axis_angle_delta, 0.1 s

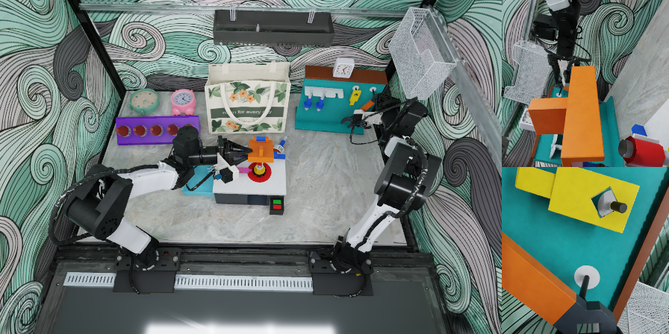R 509 -465 227, 98 5 -17, 14 30 94, 27. L 269 -4 232, 14 -99 -8, -36 2 -93, 17. Camera -194 -12 931, 51 0 -86, 1 -100 1

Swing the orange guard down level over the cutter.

right position: 0.2 0.2 -0.4; rotation: 0.64 0.55 -0.54 0.8; gripper: 0.0
left position: 0.0 -0.5 -1.1; rotation: -0.04 -1.00 0.04 16.7; gripper: 1.6
